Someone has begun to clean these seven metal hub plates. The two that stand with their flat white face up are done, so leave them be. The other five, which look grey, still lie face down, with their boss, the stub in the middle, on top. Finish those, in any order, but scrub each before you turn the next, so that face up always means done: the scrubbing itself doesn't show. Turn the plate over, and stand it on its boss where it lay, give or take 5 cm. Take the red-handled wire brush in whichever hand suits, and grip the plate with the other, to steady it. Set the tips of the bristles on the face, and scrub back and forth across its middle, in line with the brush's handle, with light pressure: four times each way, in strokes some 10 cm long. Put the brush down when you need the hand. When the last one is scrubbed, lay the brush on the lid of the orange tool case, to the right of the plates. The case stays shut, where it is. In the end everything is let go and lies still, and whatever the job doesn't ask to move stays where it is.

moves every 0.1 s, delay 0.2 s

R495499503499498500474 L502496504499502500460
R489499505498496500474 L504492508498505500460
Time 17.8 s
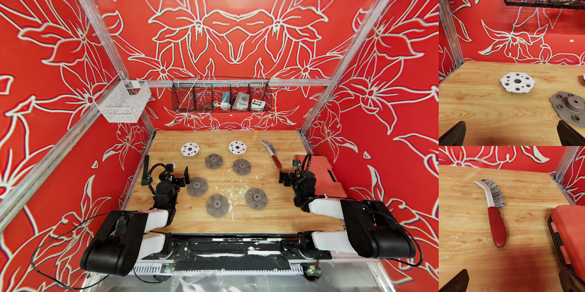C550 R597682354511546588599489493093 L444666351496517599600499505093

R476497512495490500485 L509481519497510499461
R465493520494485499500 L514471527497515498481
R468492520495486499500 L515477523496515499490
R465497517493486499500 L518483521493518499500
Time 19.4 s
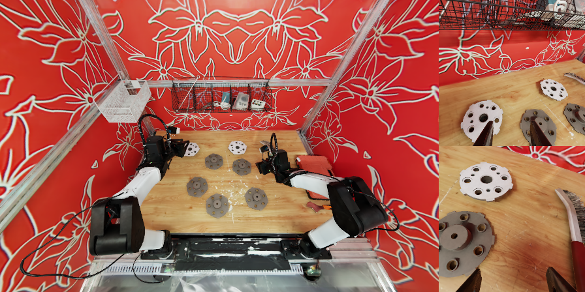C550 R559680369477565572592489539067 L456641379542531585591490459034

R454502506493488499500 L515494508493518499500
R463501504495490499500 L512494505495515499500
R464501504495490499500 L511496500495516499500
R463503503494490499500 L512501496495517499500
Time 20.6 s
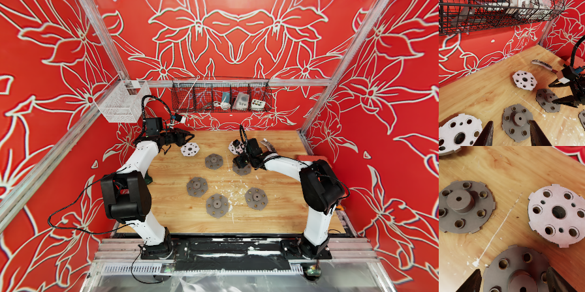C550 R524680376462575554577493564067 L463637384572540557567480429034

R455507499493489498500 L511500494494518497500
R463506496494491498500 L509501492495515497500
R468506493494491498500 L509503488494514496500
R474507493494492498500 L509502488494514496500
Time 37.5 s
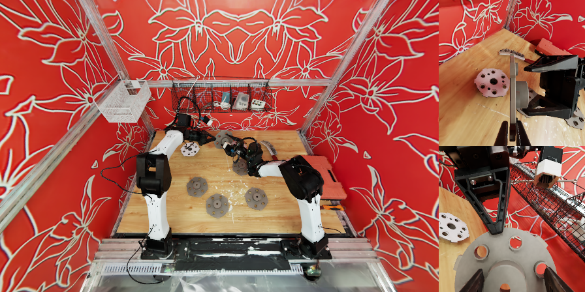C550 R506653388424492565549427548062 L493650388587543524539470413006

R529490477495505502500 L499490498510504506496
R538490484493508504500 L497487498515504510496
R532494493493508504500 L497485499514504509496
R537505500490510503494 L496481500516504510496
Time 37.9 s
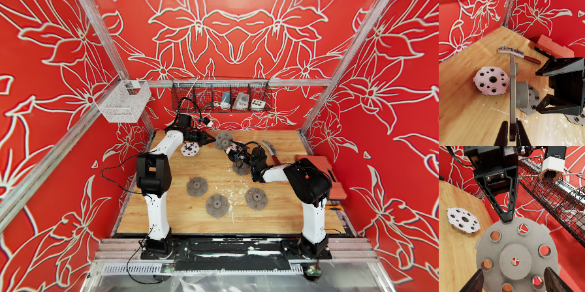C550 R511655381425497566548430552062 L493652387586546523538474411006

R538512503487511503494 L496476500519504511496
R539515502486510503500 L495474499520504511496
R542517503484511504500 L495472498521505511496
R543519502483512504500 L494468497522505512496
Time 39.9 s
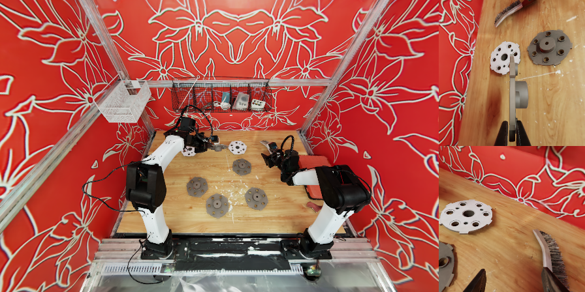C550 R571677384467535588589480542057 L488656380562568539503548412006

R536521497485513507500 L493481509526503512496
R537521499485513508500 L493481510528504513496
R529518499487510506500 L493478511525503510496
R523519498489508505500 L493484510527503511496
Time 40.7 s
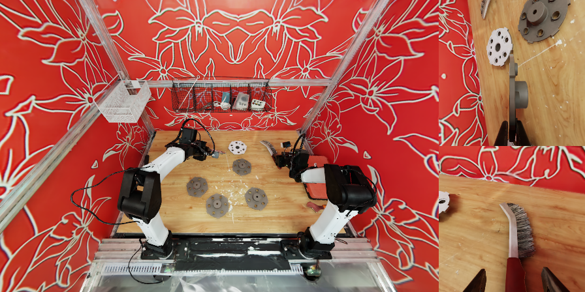C550 R589683385481547586597498523057 L485665376552568551477569431006

R502510497495501501500 L496502520524500506496
R502511496495501500500 L497499522522499504496
R502510496496501500500 L498498523519499502496
R502509497496500500500 L498497521516498501496
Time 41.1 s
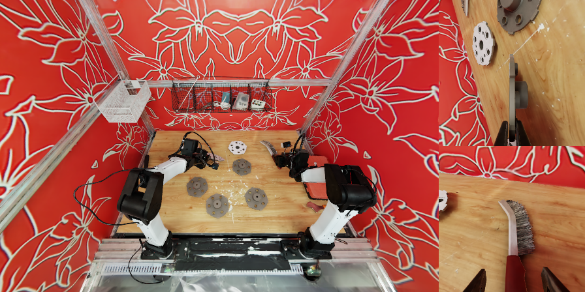C550 R590684385481549585598499522057 L484675374549566556467574442006

R501506498 L498499519512497501496
R501503499 L498497518511497500496
L498497517510497500496
L498497515509497499496
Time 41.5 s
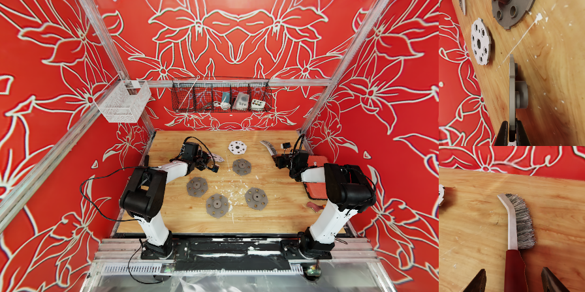C550 R590686384482552584598501521057 L484680376549563560464577448006

L497497514508496500496
L497499513506496500496
L497501512505496500496
L497503511505496500496
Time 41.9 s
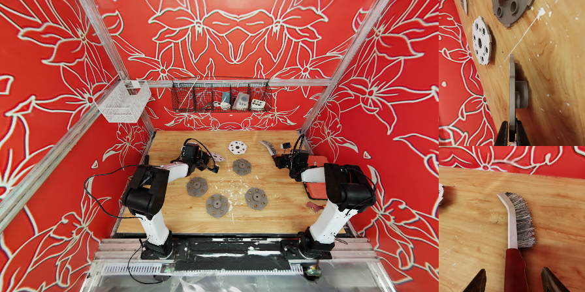C550 R590687383482552583598501521057 L484681377549560562464580451006

L496504509504496500496
L496503508503496500496
L495503508503496501496
L495502507502496501496
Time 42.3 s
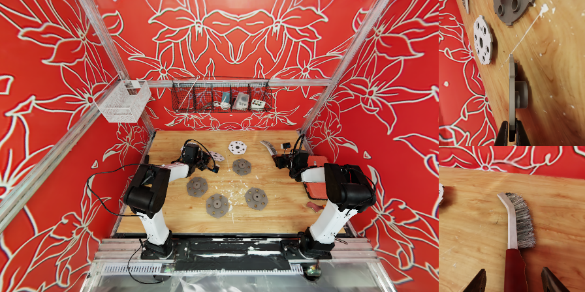C550 R590687383482552583598501521057 L485681378550559564465581453006

L495502507502496501496
L495502507502496501496
L495502507502496501496
L495502506501496501496
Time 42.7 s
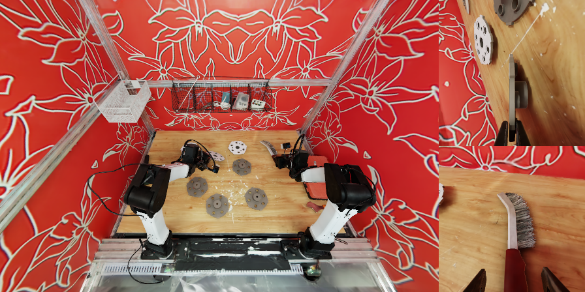C550 R590687383482552583598500521057 L485681378550558564465581454006

L495501504501496501496
L496501503500497500496
L497501502
L498501501
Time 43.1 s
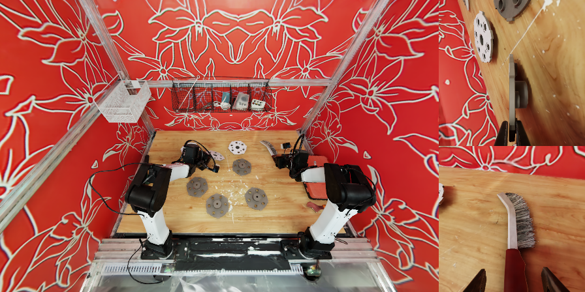C550 R590687383482552583598500521057 L484682379549557566465582454006

hold
hold
hold
R500502503 L499505498500500500519
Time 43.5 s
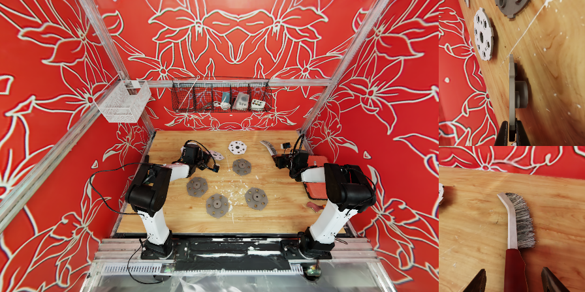C550 R590687383482552583598500521057 L484682380548557567466582454006

R499505506 L498509496500500500519
R499512512 L497517493500500500514
R498515515 L497519492
R497513513 L498513494
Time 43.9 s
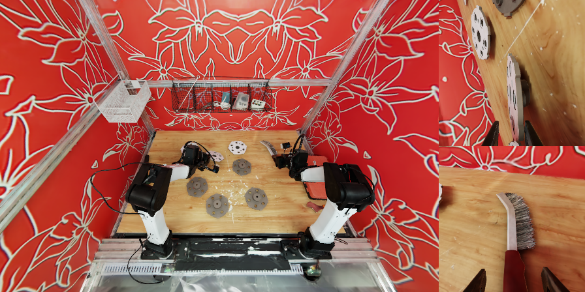C550 R590688385482552583598500521057 L483684379547558567466582453023

R497509509 L498512495
R499506506 L498510496
R499506505 L498510496
R499507504 L498510495
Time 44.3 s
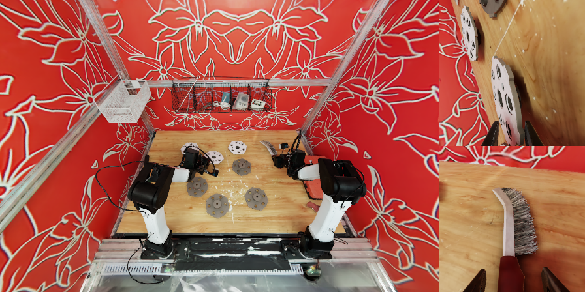C550 R591693388482553583598501521057 L482689377546558567466582453023

R499505503 L499508496
R499504503 L499507496
R499504502 L499508496
R499506501 L498509495
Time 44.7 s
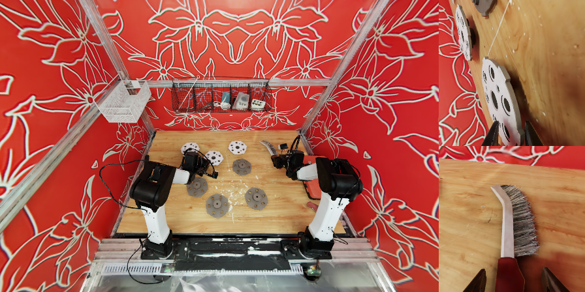C550 R591695389482553583598501521057 L482692376546557568466582454023

R499505501 L499507496
R499503500 L499504497
R498501500 L500503497
L500504496498502500500
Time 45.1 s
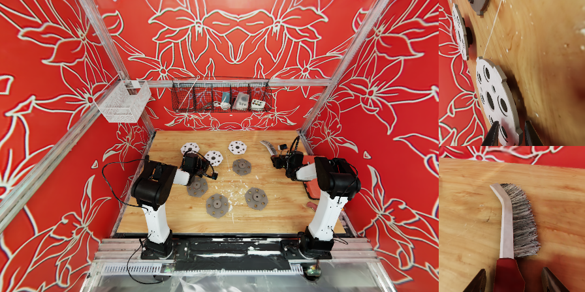C550 R591697389482552583598500521057 L481694376546556568467583454023

L500504495498502500500
R499502500 L500504495498502500495
R499502499 L500504496498502500495
R498503499 L501504496498503500494
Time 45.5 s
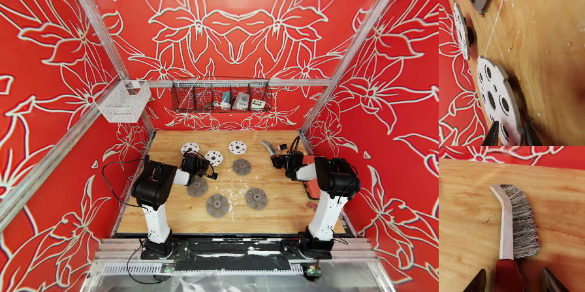C550 R591696389482552584598500521057 L481694376546556569467583455022

R498502499 L502503497498502500494
R498502499 L502502497498502500494
R499502498 L502501498499501500495
R499502498 L502501498499501500495
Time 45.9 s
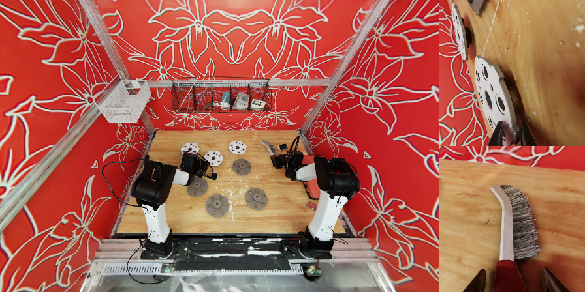C550 R590696390482551584598500521057 L481694375547557568467582454014

R500502498 L502501498499501500495
R500502498 L502501498499501500495
R500502498 L501501498499501500507
R500502498 L500502499
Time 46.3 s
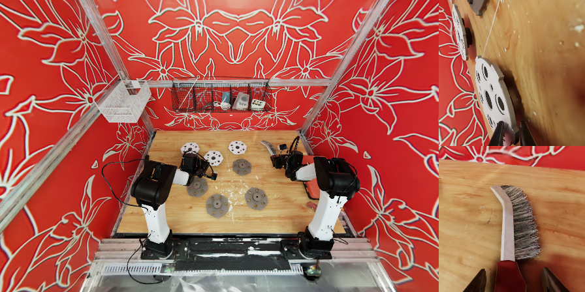C550 R590696390482551584598500521057 L481694375547557568466582454013

R500502498 L500502499
L501502499
L501502499
L500502499
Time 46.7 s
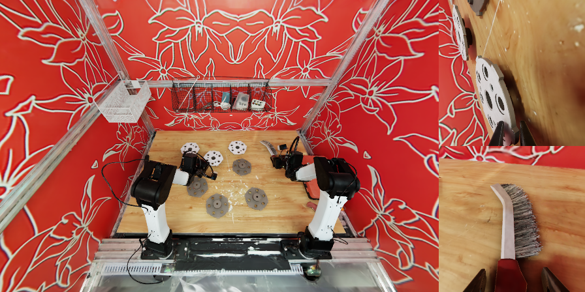C550 R590697389482552584598500521057 L481694375547556568466583455013

hold
hold
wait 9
R500500501500500500460
R500500501500500500460
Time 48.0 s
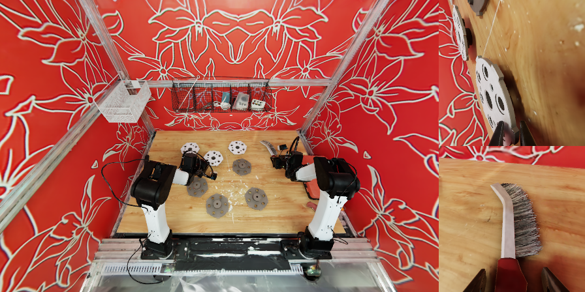C550 R590697389482552584598500521057 L481694375548557567466582455013

R500500500500500500462
R500499500500500500471
R500500500500500500471
R500500500500500500471
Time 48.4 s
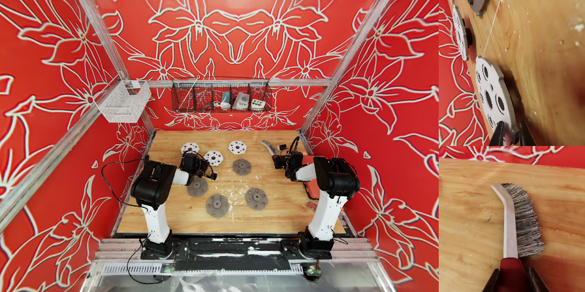C550 R590697389482552584598500521030 L481694375548557567466582455013

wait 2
R500495500
R500490500
R499477500
R499464499
R493456494500499506490
R486451491501498510490
R476456484501497518490
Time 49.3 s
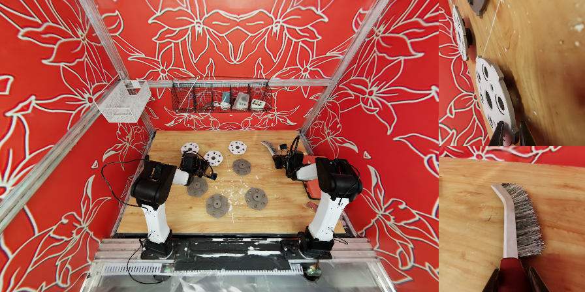C550 R590694388482554582598501520030 L481694375548557567466582455013

R467465475499495523490
R461471470498494527490
R459471470498493529490
R456466475499493530490
